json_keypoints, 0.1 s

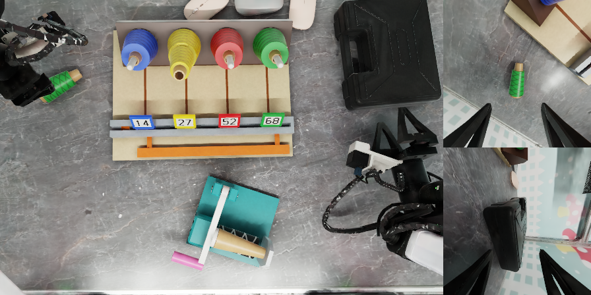R 396 -374 76, 97 12 -22, 23 -6 97, 71. L 475 322 122, 16 -5 -99, -78 -62 -9, 76. Camera 278 -4 719, 10 -3 -99, 0 -100 3
{"right": {"points": [280.0, -388.5, 103.0, 385.7, -371.3, 32.0, 406.7, -377.1, 120.8]}, "left": {"points": [456.2, 327.3, 240.3, 437.2, 291.8, 117.4, 512.4, 351.5, 126.4]}}

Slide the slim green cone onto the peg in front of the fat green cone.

{"right": {"points": [280.0, -388.5, 102.9, 385.7, -371.2, 32.1, 406.6, -376.9, 120.9]}, "left": {"points": [462.2, 351.6, 207.6, 436.1, 308.7, 88.2, 515.7, 364.5, 90.4]}}
